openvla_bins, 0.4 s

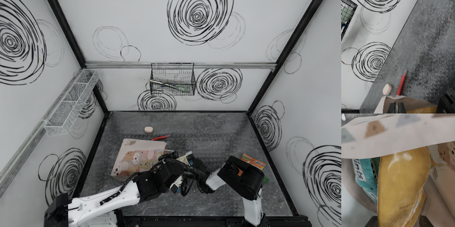R -20 293 817, -94 -10 34, -17 -70 -69, 43. L 21 187 695, 27 -39 88, 48 85 22, 3. Camera 892, 1 -67 -74

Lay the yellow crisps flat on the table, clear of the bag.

128 127 128 129 128 127 103 128 128 128 128 128 128 0
